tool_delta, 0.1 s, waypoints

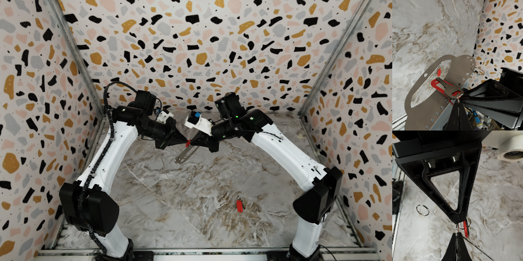R 6 596 442, -77 63 8, 14 5 99, 2. L -29 589 448, 79 60 13, 58 -80 16, 2. Camera 875, 2 77 64, 100 -2 0

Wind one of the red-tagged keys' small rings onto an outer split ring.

R500504497498501501498 L502493497503500497498
